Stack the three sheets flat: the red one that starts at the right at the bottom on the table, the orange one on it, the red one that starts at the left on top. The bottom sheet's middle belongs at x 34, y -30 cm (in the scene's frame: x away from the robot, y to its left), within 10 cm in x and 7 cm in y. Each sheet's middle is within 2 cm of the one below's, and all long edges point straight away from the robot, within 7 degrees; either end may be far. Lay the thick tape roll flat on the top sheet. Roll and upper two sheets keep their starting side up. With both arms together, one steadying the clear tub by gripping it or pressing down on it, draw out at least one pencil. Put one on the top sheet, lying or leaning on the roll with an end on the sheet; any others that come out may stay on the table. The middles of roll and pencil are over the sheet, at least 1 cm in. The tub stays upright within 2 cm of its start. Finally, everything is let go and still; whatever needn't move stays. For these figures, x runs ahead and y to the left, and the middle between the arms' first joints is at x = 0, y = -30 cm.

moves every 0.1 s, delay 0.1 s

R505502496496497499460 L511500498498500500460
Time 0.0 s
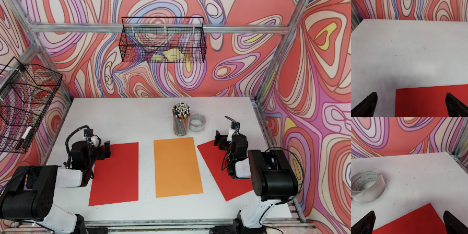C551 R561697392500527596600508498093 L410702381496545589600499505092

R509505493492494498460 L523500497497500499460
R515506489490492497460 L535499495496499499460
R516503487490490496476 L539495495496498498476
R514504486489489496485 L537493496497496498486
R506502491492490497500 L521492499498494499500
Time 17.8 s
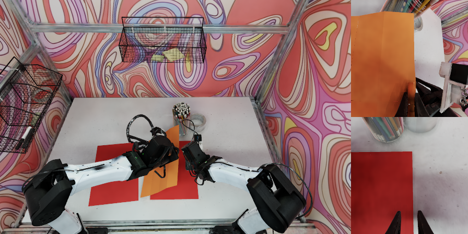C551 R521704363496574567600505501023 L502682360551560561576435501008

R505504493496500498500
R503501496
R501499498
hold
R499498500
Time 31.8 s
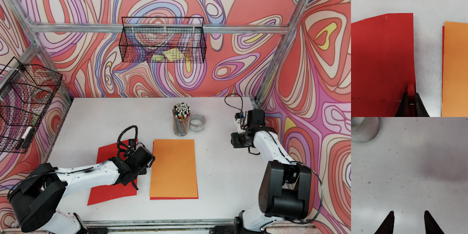C551 R569692377490586549599504514041 L458703358493579561599500511008

L531481508499504498492
L531489503497504500492
L533500497495504501492
L534508494494503502492
L534509494495502502492
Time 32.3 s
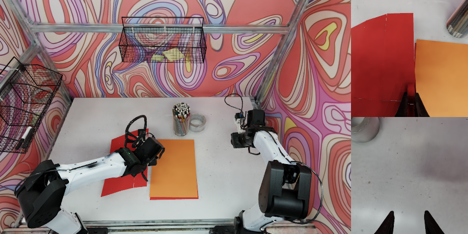C551 R569692377490586549599504514041 L472694362500577564600495506008

L537509495496502501492
L537508495496501500492
L534508496496501500492
L535508496497501501492
L536509496497501501492
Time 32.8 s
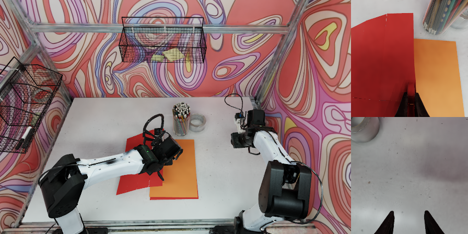C551 R569692377490586549599504514041 L489692362505577563600492502008

L535510496497501502492
L535512496497500503492
L535513496497499504492
L532514496497499504492
L532518496496499504492
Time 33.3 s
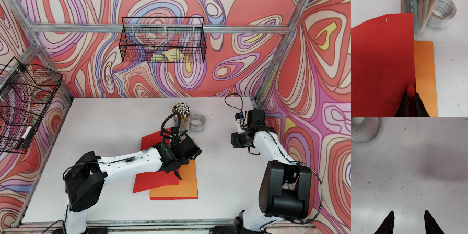C551 R569692377490586549599504514041 L507691362509577563599489499008

L532522496496498505492
L530524497496498505492
L523537496497498506492
L516547495496499506492
L511550496497499506492
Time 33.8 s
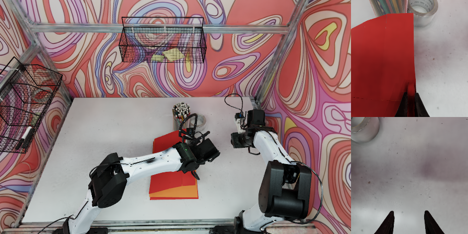C551 R569692377490586549599504514041 L521696362508578563599489500008

L508552497497499505492
L508551498498499503492
L507544499
L505539499
L502530498
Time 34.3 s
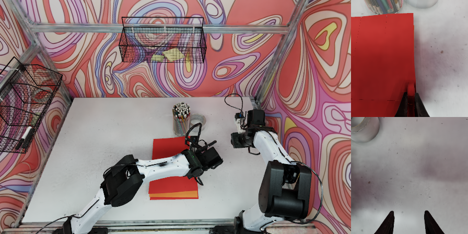C551 R569692377490586549599504514041 L524710363506579561600492501008

L499524496
L497522496499500503492
L495523495498500504492
L494523494498500504516
L494523494498500505516
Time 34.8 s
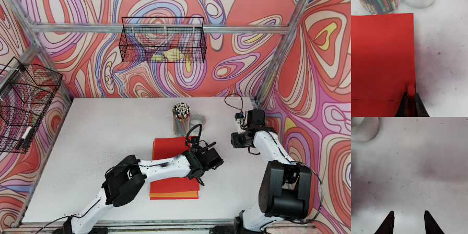C551 R569692377490586549599504514041 L525710363508578562599490501011

L495521495498500504513
L497515497498500503500
L497507499
L500499500
L499491500
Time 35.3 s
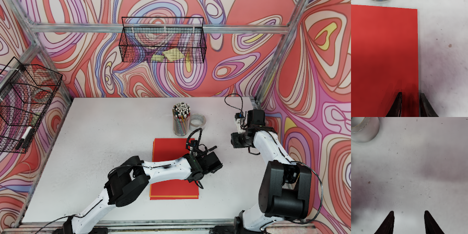C551 R569692377490586549599504514041 L524716362505579561600494501023

L499484500
L500469500
L500454500
L502454501
L495448502507499497491
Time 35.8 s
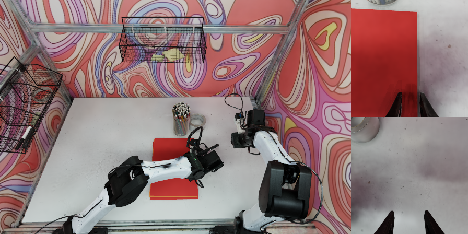C551 R569692377490586549599504514041 L524712362503580560600496501023

L486442503514499496491
L483440504517499496495
L481439511520499494500
L479443518523499493500
L476452520522499494500
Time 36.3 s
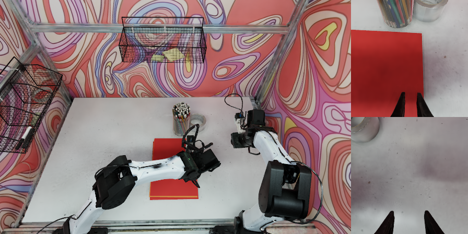C551 R569692377490586549599504514041 L516700362502570571600495502015

L474454524523499493500
L474452529524499492500
L473452530523499492500
R496501507500498500500 L474449531525499491500
R493501514500496499500 L474448530526499491500
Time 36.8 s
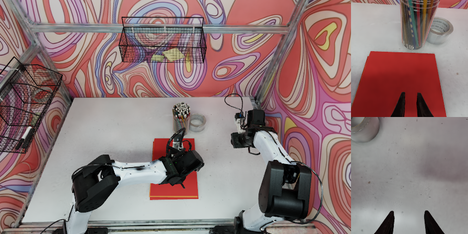C551 R569693377490587549599504514041 L502695368503553585600494501015

R492501518500495499500 L476450527524500491500
R487498529500493499500 L477450530525499491500
R484497537500492499500 L479450533526500491500
R482497540500492499500 L479451533525500491500
R481499539500492499500 L484455534524500491500
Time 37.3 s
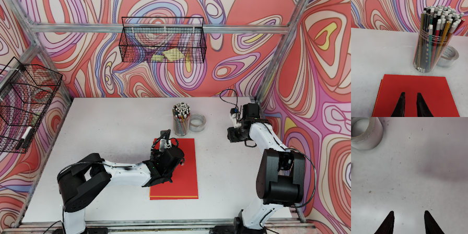C551 R565694389487587547598504520041 L490690377502532595600492500015

R480501537499491499500 L490457534524501491500
R481501535498492499500 L496464531523502492500
R480502536498491500500 L498476524520503495500
R479502535497491500500 L500481518517503496500
R479503533497491500500 L501478514516503496500
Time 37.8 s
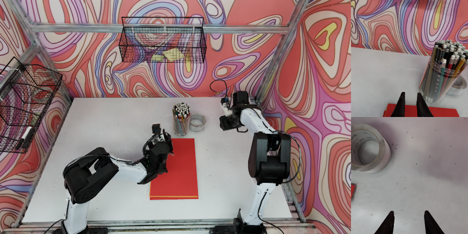C551 R559694406484587546596502529041 L485684388500511599599487501015

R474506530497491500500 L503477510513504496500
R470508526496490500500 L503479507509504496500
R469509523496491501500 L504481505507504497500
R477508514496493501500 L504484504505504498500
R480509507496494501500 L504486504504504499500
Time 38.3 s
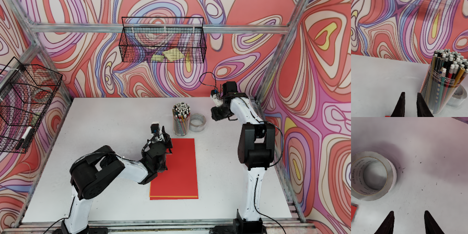C551 R550696419481588543593502538041 L485681389501503600599484500015

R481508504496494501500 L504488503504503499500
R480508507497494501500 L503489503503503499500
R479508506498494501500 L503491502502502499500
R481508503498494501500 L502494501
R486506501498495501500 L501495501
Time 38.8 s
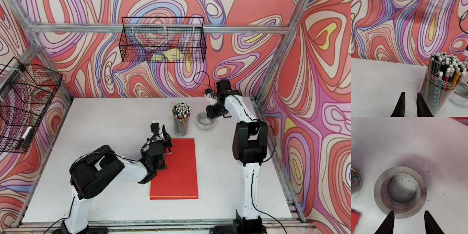C551 R545698422480589540591502542041 L486680390504501600599484497015

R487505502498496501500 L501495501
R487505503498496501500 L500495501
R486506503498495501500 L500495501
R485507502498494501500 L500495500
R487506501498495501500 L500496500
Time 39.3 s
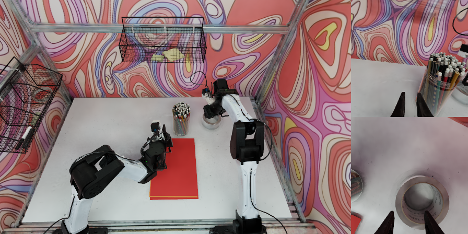C551 R543699424479589540590502544041 L486680390504500600599484496015

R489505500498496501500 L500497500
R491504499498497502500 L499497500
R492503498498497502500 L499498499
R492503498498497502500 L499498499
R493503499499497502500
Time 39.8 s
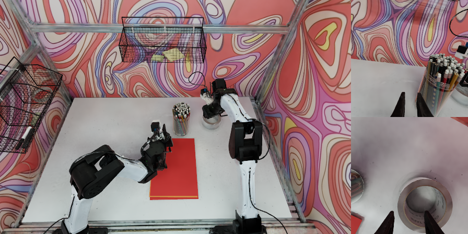C551 R542699424478590538589502545041 L486679390504500600599483496015

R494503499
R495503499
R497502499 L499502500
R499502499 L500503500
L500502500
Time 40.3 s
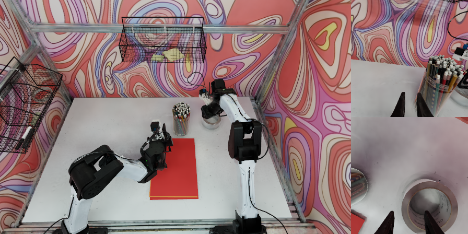C551 R540700424476590537588504548041 L486678390504500600598483496015

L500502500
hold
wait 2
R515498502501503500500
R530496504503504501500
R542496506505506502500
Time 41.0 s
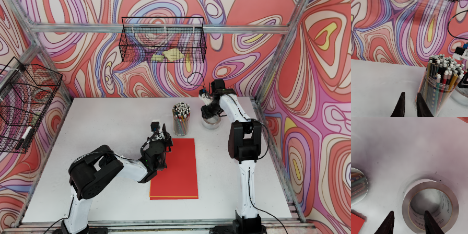C551 R541701423475590537588505547041 L486678390504500600599484496015

R552493508507507502500
R550486510509506502500
R538482512511505502500
R527482512513503503500
R514490513511502502500
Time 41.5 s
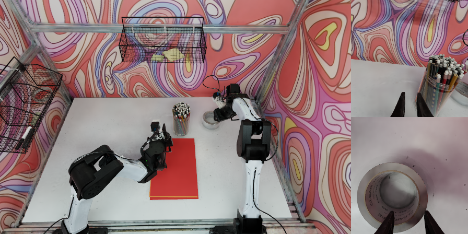C551 R559707424477589540592506539041 L486678390504500600599484496015

R505494516509501501500
R499500521508500500500
R498510523506501500500
R497515521504501500500
R496515518503501500500
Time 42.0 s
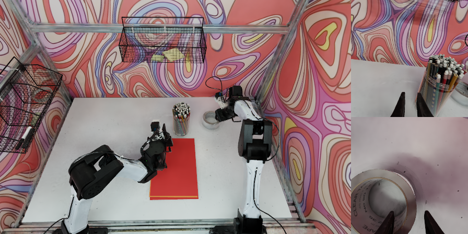C551 R559711429476586546592505539041 L486678390504500600599484496015

R497506512
R501501509
R503497506502502500465
R503497506502502500465
R503498505501502499483
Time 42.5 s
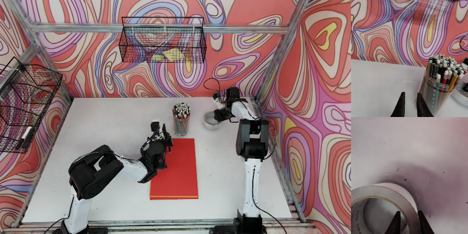C551 R558713431475585546591505540019 L486678390504500600599484496015

R504498505501502499488
R503498505501502499488
R503498504501502500488
R503490503
R502483503
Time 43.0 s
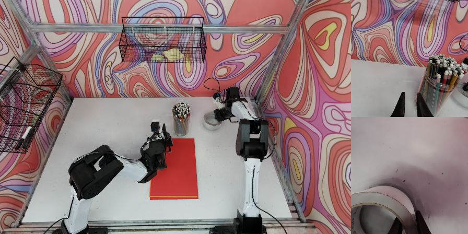C551 R558713431476585547592504540019 L486678390504500600599484496015

R502466502
R502452502
R502458501
R501471498
R501486494
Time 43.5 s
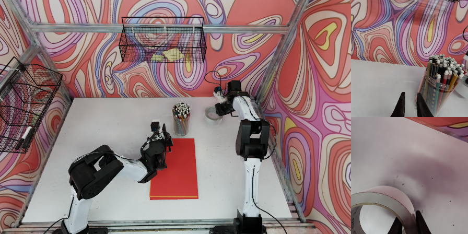C551 R558704433476585548592504539019 L486678390504500600599484496015

R501490494
R501488497
R501487499
R501487500
R501487500
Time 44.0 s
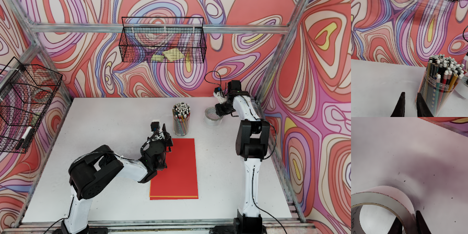C551 R558704432476586545592505539019 L486678390504500600599484496015

R500487501
R499487501
R499488501
R500492501
hold
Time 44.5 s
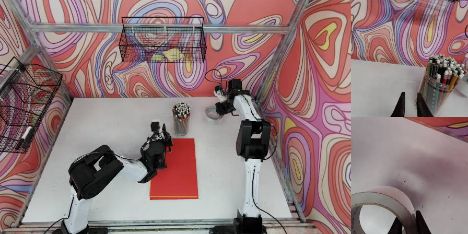C551 R558700432476585548592504539019 L486678390504500600599484496015

R500503500
R499503500
R499503500
R499503500
R500503500
R500503500
R499503500
R499503500
R500503500
R497501488
R494500476
R491495464
R490483465504500499490
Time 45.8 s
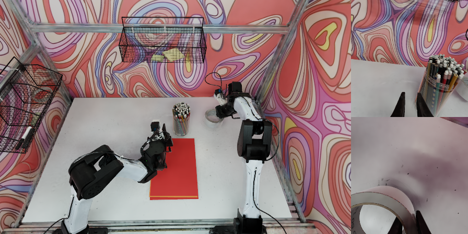C551 R558705423476588541592507538019 L486678390504500600599484496015

R488474469508499499490
R489476481509499499490
R489482480507500499490
R489489476505500499490
R487493465503501499490
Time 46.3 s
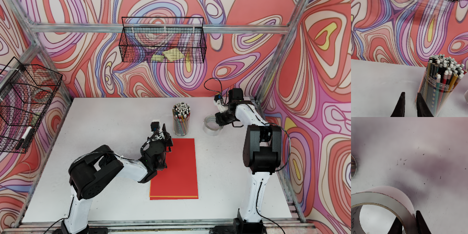C551 R554699409475586545592506539019 L486678390504500600599484496015

R489491473503500498490
R486489477505499498490
R484490477505498498490
R480494469503498498490
R483494476503498498490
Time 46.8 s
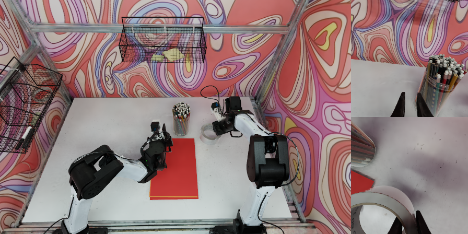C551 R547697395474586544591506542019 L486678390504500600599484496015

R480494479503498498490
R477496479504498498490
R472499474503497498490
R477499480502498499490
R477498483503498499490
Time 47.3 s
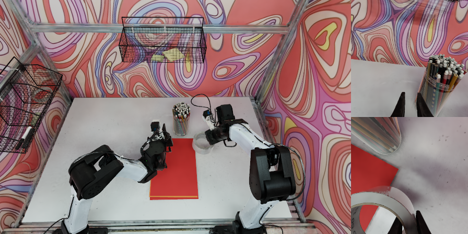C551 R536696383471586543588506548019 L486678390504500600599484496015

R476499483503499499490
R470500477503498498490
R474500482502498499490
R476502484503499499490
R477505483503499499490
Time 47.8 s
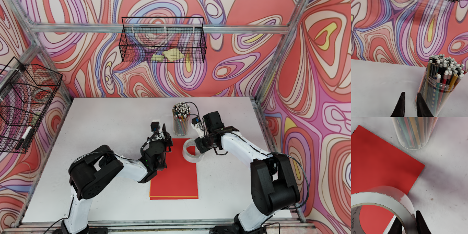C551 R525696375468585542585506553019 L486678390504500600599484496015

R473509478503499498490
R476506483503499499490
R484515489503499499490
R491525493504499499490
R495524496504499499490
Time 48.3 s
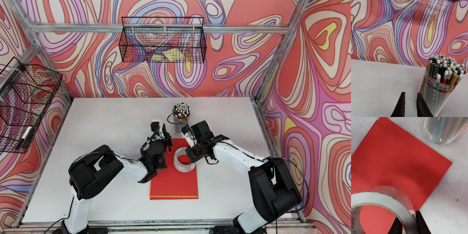C551 R516702366467586540582506556019 L486678390504500600599484496015

R496522498504499499490
R496519503504500500490
R497518505504501499490
R498519504
R499515504
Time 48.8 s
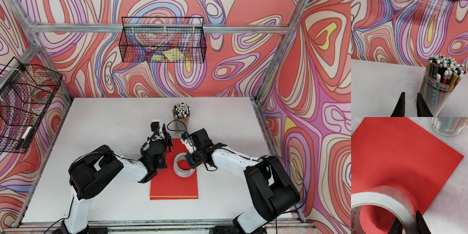C551 R516708364466585541582505558019 L486678390504500600599484496015

R500512504
R501510504
R501510503
R501510502500500498520
R502509501500500498520
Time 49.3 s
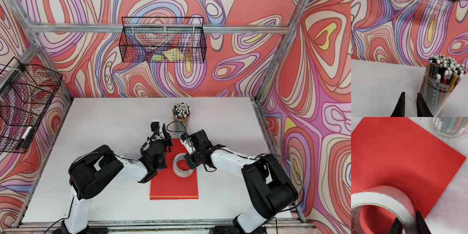C551 R515709365466584542582505558022 L486678390504500600599484496015

R502509501500500498516
R502510499
R503510498
R503509497
R503496498
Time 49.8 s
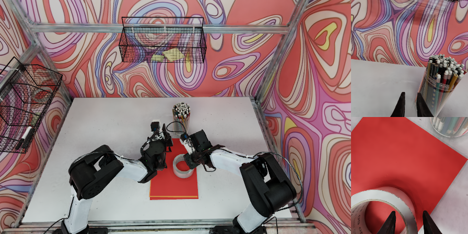C551 R515711365466584542582505558037 L486678390504500600599484496015

R501484499
R501469500
R500452502
R499446504
R500450508507498505540
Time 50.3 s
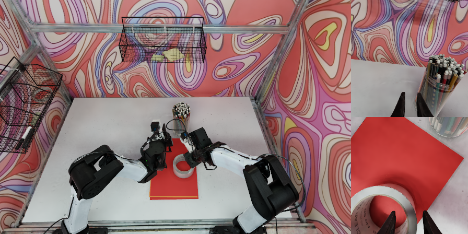C551 R514701366465584542582505558037 L486678390504500600599483496015

R503461511509495509540
R507471518512492513536
R510474527515491516516
R510480532518489518508
R507481533520487519500
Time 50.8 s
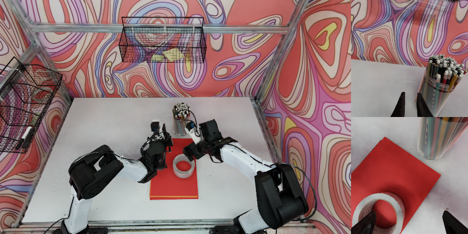C551 R520694373454573550579508561091 L486678390504500600599483496015

R505483535521486520500 L506500500
R504486536521485520500 L513500500
R505487535522485520500 L525500500
R505485535523485521500 L534499499
R504483535524485521500 L541500497
